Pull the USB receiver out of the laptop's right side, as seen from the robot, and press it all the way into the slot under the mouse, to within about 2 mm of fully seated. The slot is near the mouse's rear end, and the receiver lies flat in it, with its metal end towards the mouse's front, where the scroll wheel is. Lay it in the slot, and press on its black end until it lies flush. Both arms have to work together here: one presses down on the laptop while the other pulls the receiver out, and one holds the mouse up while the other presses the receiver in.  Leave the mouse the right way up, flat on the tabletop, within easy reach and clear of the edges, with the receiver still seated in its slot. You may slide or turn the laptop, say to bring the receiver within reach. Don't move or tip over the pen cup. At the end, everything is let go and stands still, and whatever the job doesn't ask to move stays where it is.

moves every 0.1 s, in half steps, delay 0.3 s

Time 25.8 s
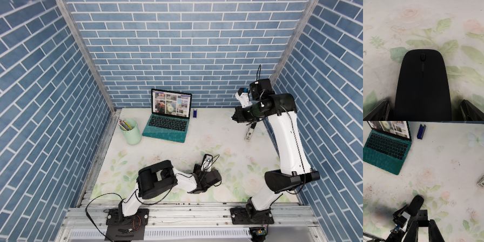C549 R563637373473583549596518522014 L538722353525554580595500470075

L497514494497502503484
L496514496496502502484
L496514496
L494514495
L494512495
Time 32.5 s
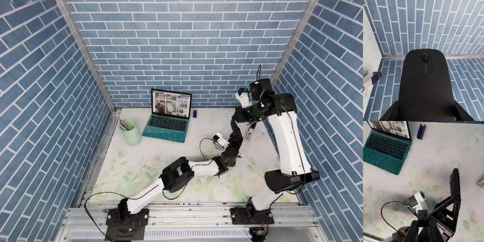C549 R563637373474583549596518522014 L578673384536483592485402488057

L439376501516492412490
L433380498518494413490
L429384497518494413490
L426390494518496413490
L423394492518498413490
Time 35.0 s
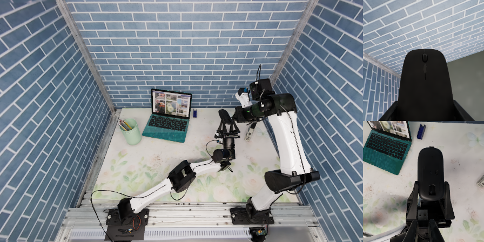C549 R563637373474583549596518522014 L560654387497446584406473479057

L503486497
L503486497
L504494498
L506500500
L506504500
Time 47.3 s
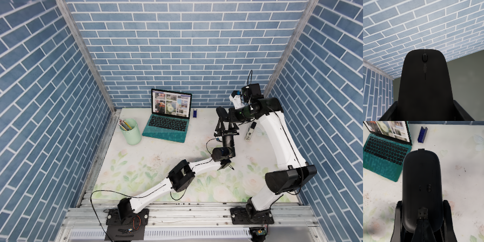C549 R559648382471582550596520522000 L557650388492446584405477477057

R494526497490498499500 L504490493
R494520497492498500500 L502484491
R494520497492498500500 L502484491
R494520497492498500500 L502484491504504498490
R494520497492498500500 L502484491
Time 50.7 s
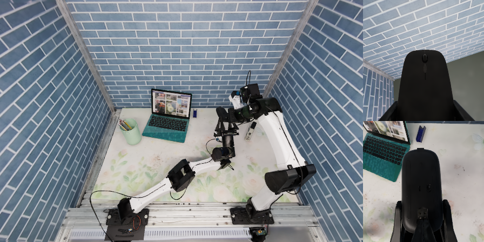C549 R559648382473582550596519521000 L557651388493447584405477477057

R497514500492498500500 L503496497
R500504503492498500500 L503496497
R502496507492498500500 L504496498
R501490514492498500500
R501502517 L504504501
R502516518 L507512504500500506490
R501518520 L507514504499500507490
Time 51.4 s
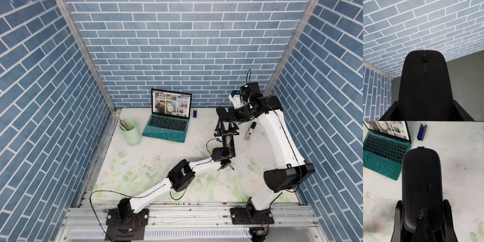C549 R559647382472584547596520521000 L556649387492446584405479477057

R501524520 L507514504500500506490
R499528518 L507514504
R497534519 L507512504
R498534517 L509512502
R498538517 L507512501
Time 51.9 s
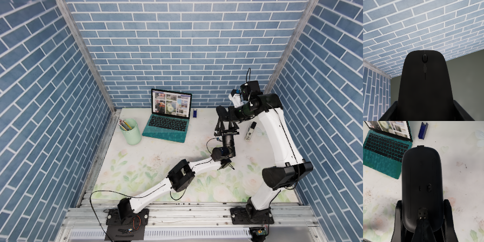C549 R558646381472584546596521521000 L556648387491445583405480477057

R496542516493500499500 L507510501
R496542513491500498500 L507510498
R496540513491500498500 L507508498
R495538512490498499500 L506506497
R495536512490498499500 L506502497
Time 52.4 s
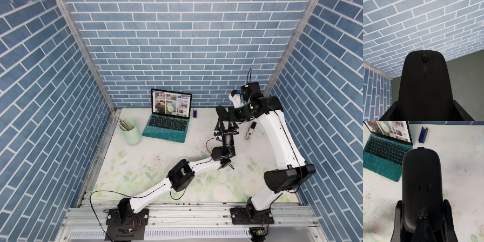C549 R558646382471582550596520521000 L556649388492446584405478477057

R495532512490498499500 L506500497
R495532512490498499500 L506500497
R495532512490498499500 L506500497
R495532512490498499500 L506500497
R495532512490498499500 L506500497
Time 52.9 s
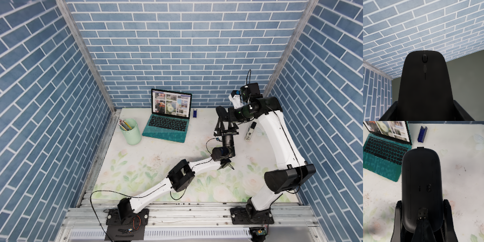C549 R559647382472582549596520521000 L556650388492446584405478477057

R495532512491498498500 L506500497
R495532512491498498500 L506500497
R495532512491498498500 L506500497
R495532512490498499500 L506500497
R495532512490498499500 L506500497
R496526510492498500500 L506500497
R498520511492498500500 L506498497
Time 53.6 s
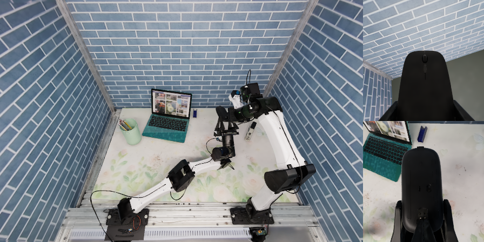C549 R559647382472582549596520521000 L556650388492446584405478476057

R499508513492496500500 L503498497
R502498513492494500500 L503500497
R503488514494494500500 L504500498
R505478515500494503500 L504500498
R505476515503496503500
R504474520507496504500
R500476524510496504500 L499506504
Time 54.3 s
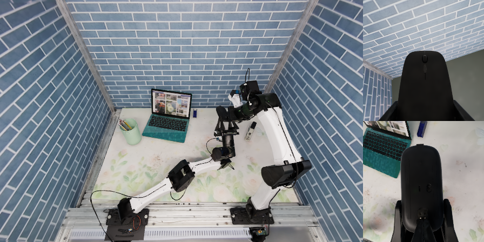C549 R559647382473586544596520521000 L557649388492445583405479477057

R500478527513496507500 L498508509
R498478528514498505500 L498508509
R498480528514498505500 L498510509
R498478528514498505500 L498508509
R498478528514498505500 L498508509
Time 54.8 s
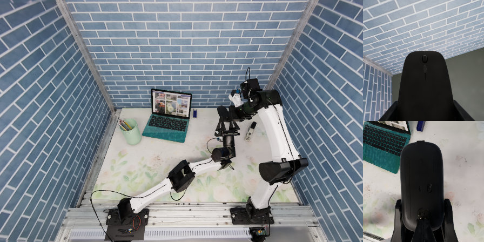C549 R560646381473588540596521520000 L557648386493443582405479478057

R498480528514498505500 L498508509
R497480527516498504500 L498508509
R498480526516498504500 L496506507
R498480523514500502500 L496506507
R503488506507500501500 L489512512493496499490
R505494491 L485516519493494499490
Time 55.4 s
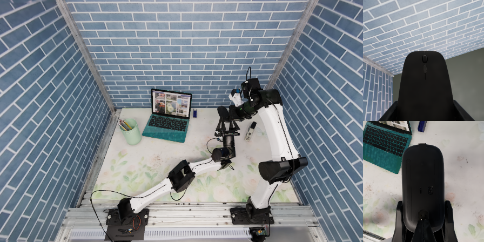C549 R559646382471586541595522522000 L558648386495443582405478478057

R509500478494502497500 L480518525491492498490
R507504474493502496500 L477520528491492498490
R507504474493502496500 L481520523491492498490
R509504476493502496500 L482518522491492498490
R509502481494502497500 L484516520493494499490
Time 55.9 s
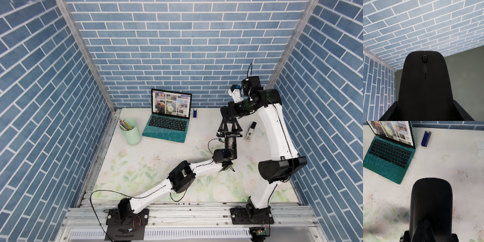C549 R558643387468582548594522525000 L560647383497442581405477481057

R508498486 L489514515494496497490
R507494493 L496514507
R503490497 L501510501
R501490499 L506508497
R501494501 L507506498
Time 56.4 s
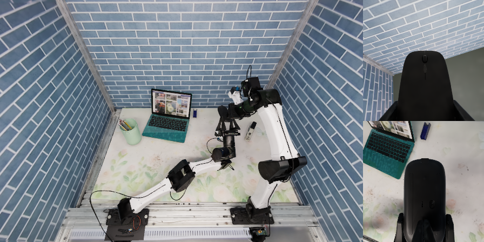C549 R559645385469585543595522523000 L558648386494444582405478478057

R500496503 L508506497
R499498504 L506506497
R499500504 L504504498
R499500504 L503506500
R499500504 L503506500
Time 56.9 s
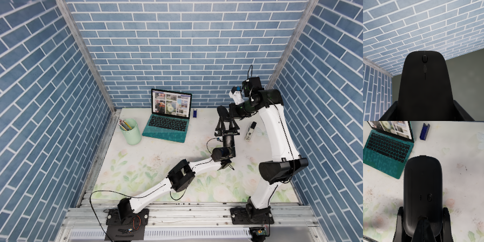C549 R559644384470584544595522523000 L557648387493444583405479478057

R499500504 L503506500
R499500504 L503508500
L503508500
L503508500
L503508500
L503508503
L503508503
R500500497 L503506500
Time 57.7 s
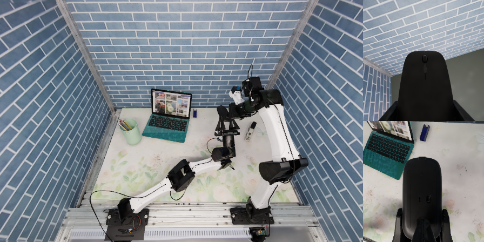C549 R559644384470584545595522524000 L557648386493444583405479478057

R500500494499502499500 L503508500
R500502492 L504508501
R500506489500504497500 L504508501
R497510489 L504508501
R493508493 L501506501
R491512498
R490516499
R490516499
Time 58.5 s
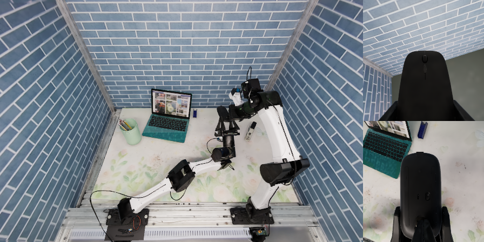C549 R559646383472585544595521522000 L557649387493444583405479478057

R490520499 L501496499
R489526498 L501494499
R489530498494500500500 L501494499
R488530495492498500500 L503492497
R487532493490498499500 L501490496
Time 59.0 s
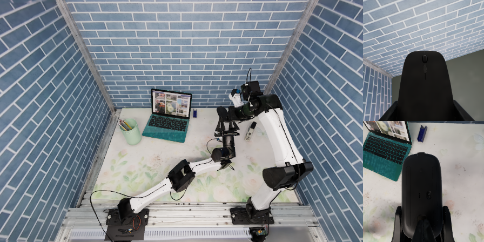C549 R559647383472583548596520522000 L557649387493445583405479478057

R486536492489498500500 L501490496
R487534491489496500500 L503490494
R485530489489496500500 L501486493
R485528489487496499500 L501484493
R485528489487496499500 L501484493
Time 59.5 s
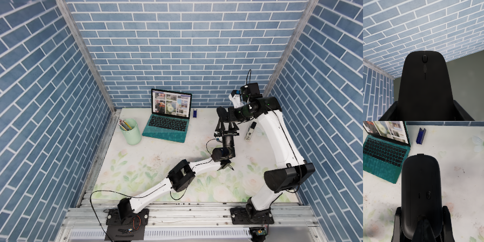C549 R559648384473582550596519521000 L557651388493446584405477477057

R485528489486496501500 L501484493
R485528489486496501500 L501484493
R487528488486496501500 L501484493
R488528489486496501500 L500486494
R488528489486496501500 L501486496
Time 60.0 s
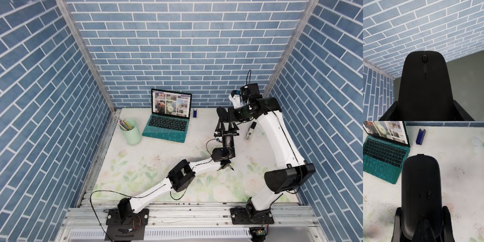C549 R559648384473582551596519521000 L557651388493446584405477477057

R490526491487496499500 L501486496
R491522492489496500500 L503486494
R493522490490496502500 L503486494
R493522490490496502500 L503486494
R493522490490496502500 L503486494
R493520490489496500500 L503486494
R493520490489496500500 L503486494
R494520489489496500500 L502486491
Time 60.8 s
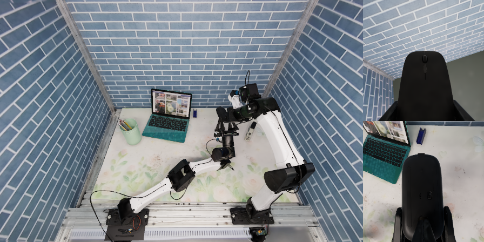C549 R559649384473582551596519521000 L557651388493446584405477477057

R494522489489496500500 L501488493
R494522489489496500500 L503490494
R494524489489496500500 L503490494
R497510489489496500500 L503490494
R500498489489496500500 L503490494
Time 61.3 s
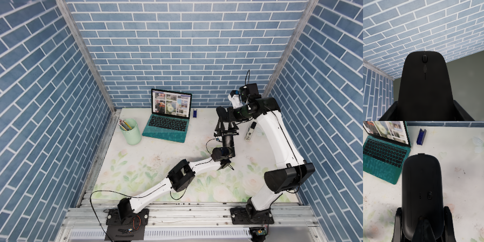C549 R559648384473582551596519521000 L557651388493446584405477477057

R508474483490498502500 L503492494
R518458478494498503500 L501498496
R529442454506500505500 L500506500
R541428435520502508500 L497514506493496502490
R543422433529504507500 L492520514490494502490
R540414436534504507500 L481524526487490499490
R531422469534504504500 L476530535484486499490
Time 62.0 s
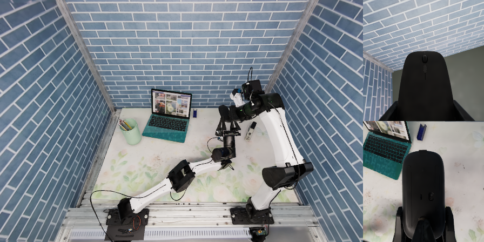C549 R560644380472584547596521520000 L559647384496440580404479480057

R527440495528504502500 L477540536483486501490
R520456511524504500500 L480542533483488501490
R519460515523504499500 L487540526485490502490
R519460515523504499500 L494536516487492502490
R520454516524504500500 L500526506492496500490
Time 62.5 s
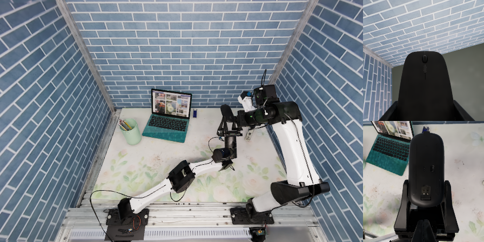C549 R563638369469580552595523521000 L559644383497439579404480481057

R518454513523504499500 L504518501
R510460507518502501500 L506514500
R504468501514500499500 L507512498
R503482500508502500500 L507512498
R504496501 L506510500
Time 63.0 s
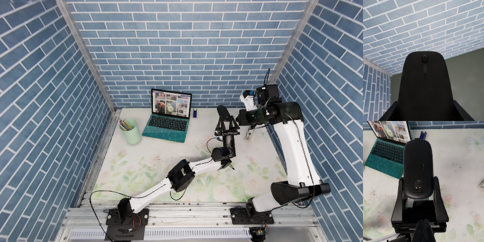C549 R565636371470577556595522521000 L557647386493444582405480478057

R503504503 L506514500
R503506503 L507516501
R503508503 L506514500
R501508501 L503508500
R501506501
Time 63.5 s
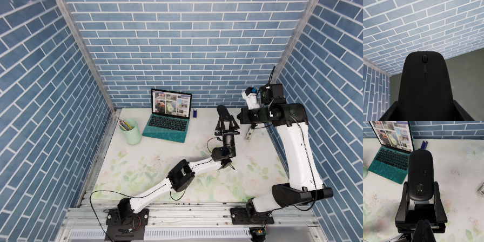C549 R565632371469574560595521523000 L557647386492444582405480478057

R500506500
R500506500
R500506500
R500506500
R500506500
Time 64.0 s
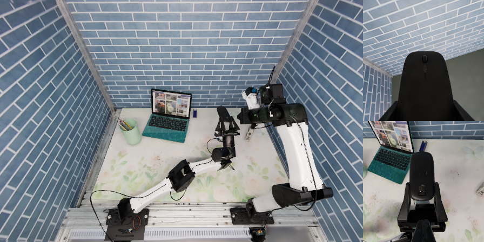C549 R565632371470574560595521522000 L557649387493444583405479478057

R500506500 L501494499
R500506500 L500492500
R500506500 L499492499
R500506500 L503492500499500504490
R500504500 L510494498499498510490
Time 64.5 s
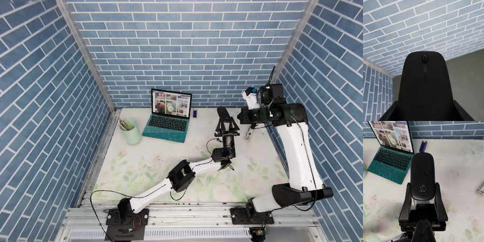C549 R565632371470574560595521522000 L557650387493445583405478478057

L518494501495496523490
L524488500493494531490
L534490499490492543490
L534476496489492547490
L532460489492492547490
L528452488493494546490
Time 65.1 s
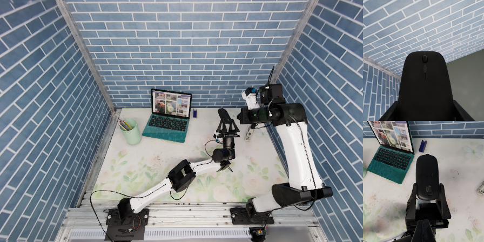C549 R565633371470574560595521522000 L561655388499448585409465477057

L524454486493494546490
L524466489493494548490
L522476488492492550490
L522482488494492551490
L518486487494494551490
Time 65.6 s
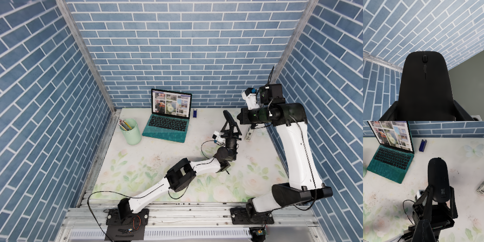C549 R565633371470574560595521522000 L568658388512457589427435478057

L515486484495494550490
L509484484495494550490
L506480481496494548490
L502482480498496550490
L499484480498496550490
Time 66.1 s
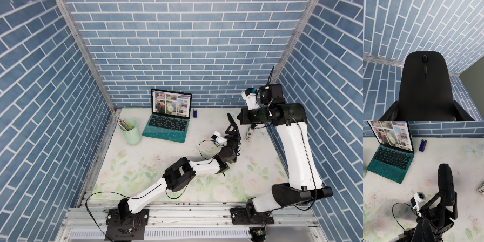C549 R565633371470574560595521522000 L573664387523469592455412481057

L496488478498496550490
L493490478498496550490
L489494476498496550490
L486494476499496551490
L482494475501498550490
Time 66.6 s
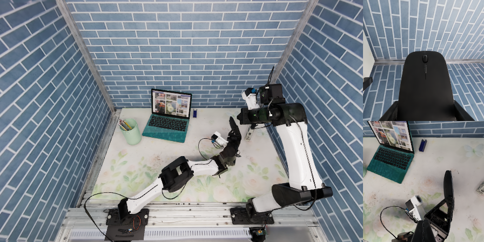C549 R565633371470574560595521522000 L575671384532482593488402485057

L479496475501498550490
L475498474501498550490
L473496473501498550490
L469498472502500551490
L466498472503500549490
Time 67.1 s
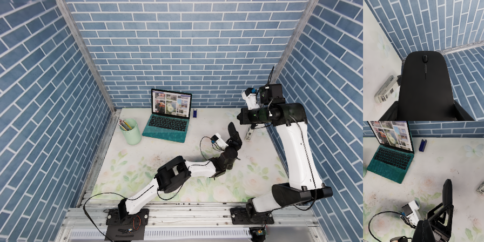C549 R565633371470574560595521522000 L574679379538498592523403489057

L461500472503500549490
L458502472503500549490
L454502471503502549490
L452502469503502549490
L449502470503502549490
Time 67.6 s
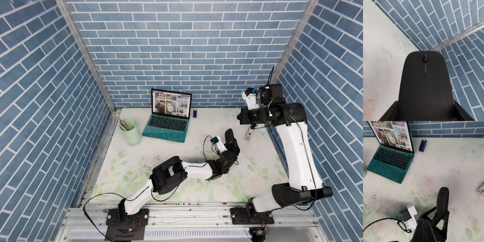C549 R565633371470574560595521522000 L570687374541514590554417489057

L448502471505504551490
L444504470505504551490
L439506468505506551490
L436506469506506549490
L434506469506506549490
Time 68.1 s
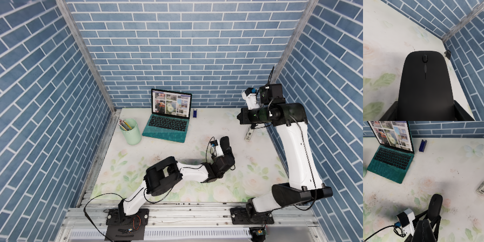C549 R565633371470574560595521522000 L562696367540531586578439485057

L431506469506508549490
L431506469506508549490
L428506469505508551490
L425506469505510551490
L431510474505508545490
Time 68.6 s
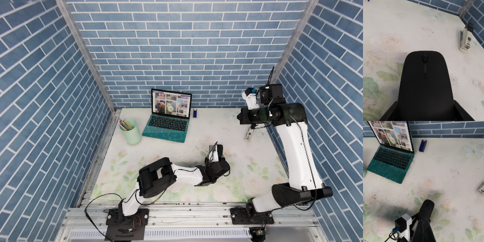C549 R565633371470574560595521522000 L551705359535546582592468478057

L437516480507508539490
L459524495508504527490
L475526504509500517490
L489516512510498507490
L495518514511496502490
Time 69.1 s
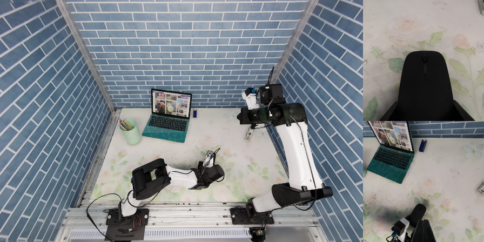C549 R565633371470574560595521522000 L540713353528558577595495469057

L492526514510494504490
L492524514510492504490
L492518514510492501490
L494510516511492500490
L491514513510492501490
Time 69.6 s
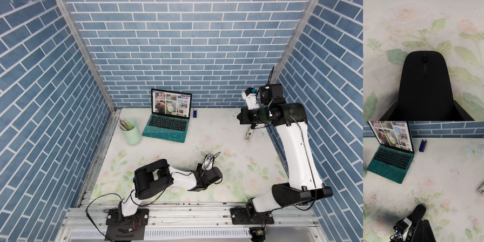C549 R565633371470574560595521522000 L539719352528559576594499466057

L488518513509492502490
L485520511507492504490
L482522508507492507490
L480522506506492508490
L478520507506494508490
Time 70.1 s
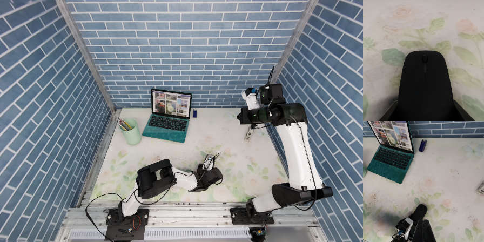C549 R565633371470574560595521522000 L540721353529557577594497466057

L478520507505494510490
L478520507505494510490
L478520507505494510490
L478520504503494508490
L478518504502494510490
